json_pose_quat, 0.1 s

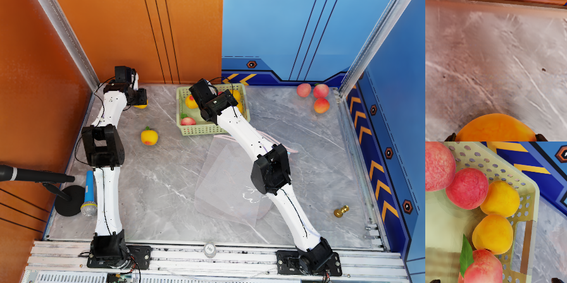R 539 -25 144, 71 -26 -65, 27 -75 60, 77. L 639 347 43, 56 -2 -83, 6 -100 6, 54. Camera -99 -11 933, 51 3 -86, 3 -100 -1
{"right": {"position": [0.539, -0.025, 0.144], "rotation": [0.246, 0.874, 0.250, 0.337], "gripper": 0.077}, "left": {"position": [0.639, 0.347, 0.043], "rotation": [0.020, 0.956, 0.036, 0.291], "gripper": 0.054}}

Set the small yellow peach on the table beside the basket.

{"right": {"position": [0.540, -0.024, 0.145], "rotation": [0.244, 0.873, 0.249, 0.341], "gripper": 0.078}, "left": {"position": [0.643, 0.371, 0.043], "rotation": [-0.017, 0.953, 0.052, 0.297], "gripper": 0.049}}
